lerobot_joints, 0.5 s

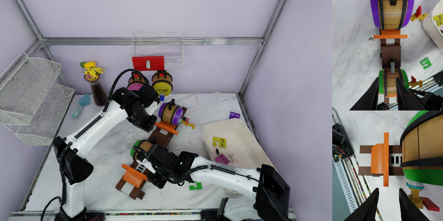R joints 62 78 55 -36 -3 3, 149 -3 126, 18 48 -86, 87 -49 -9, 38. L joints -41 116 125 -83 -1 -11, 330 18 222, 22 -18 -96, -51 -86 4, 34. Camera -126 -55 884, 64 -1 -77, -2 -100 0
{"right_j1.pos": 61.8, "right_j2.pos": 77.5, "right_j3.pos": 54.6, "right_j4.pos": -36.0, "right_j5.pos": -3.2, "right_j6.pos": 3.0, "right_grip.pos": 40, "left_j1.pos": -41.0, "left_j2.pos": 115.9, "left_j3.pos": 124.9, "left_j4.pos": -82.8, "left_j5.pos": -1.2, "left_j6.pos": -10.7, "left_grip.pos": 36}

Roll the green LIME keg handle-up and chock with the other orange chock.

{"right_j1.pos": 62.0, "right_j2.pos": 77.3, "right_j3.pos": 53.7, "right_j4.pos": -36.5, "right_j5.pos": -4.4, "right_j6.pos": 2.8, "right_grip.pos": 40, "left_j1.pos": -43.0, "left_j2.pos": 121.8, "left_j3.pos": 122.7, "left_j4.pos": -81.4, "left_j5.pos": -2.2, "left_j6.pos": -13.2, "left_grip.pos": 36}
